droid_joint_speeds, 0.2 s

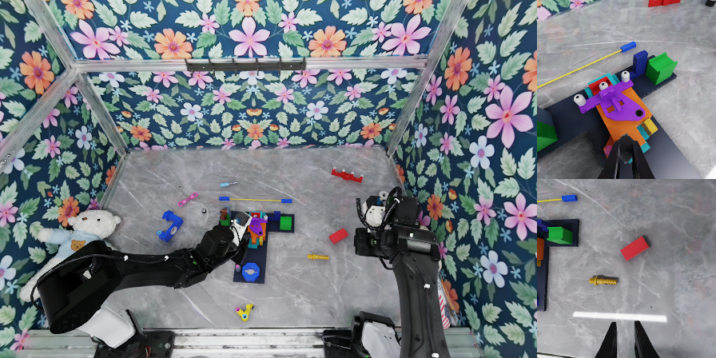R joints -13 54 54 -64 -17 -6, 218 -306 179, 45 18 -88, 0 -98 -20, 16. L joints -50 91 35 23 -13 -6, 289 13 81, 68 -49 -55, -60 -80 -3, 12. Camera -119 -67 883, 62 1 -78, 0 -100 -1

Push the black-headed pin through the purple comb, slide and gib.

[0.00, 0.00, 0.00, 0.00, 0.00, 0.00, 0.84, -0.10, 0.39, 0.00, 0.75, -0.14, 0.08, 1.00]
